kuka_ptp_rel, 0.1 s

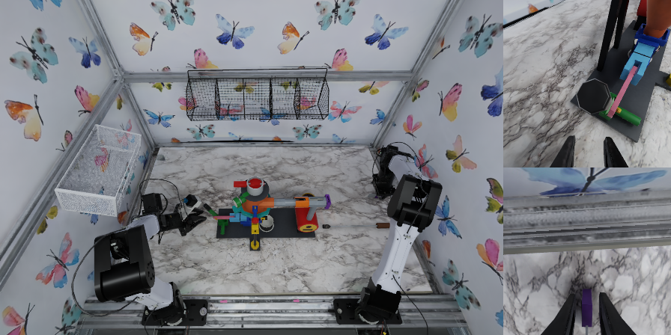R joints -19 136 112 -62 15 74, 430 -499 21, -2 -25 -97, -100 6 0, 27. L joints 16 88 38 -16 57 62, 304 249 83, 44 -75 -50, -86 -51 1, 29. Camera -114 60 881, 63 0 -77, -1 -100 0

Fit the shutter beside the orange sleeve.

R: PTP_REL {A1 -0.03, A2 0.10, A3 0.04, A4 0.06, A5 -0.11, A6 -0.08}
R: GRIP(0.0)
L: GRIP(29.0)
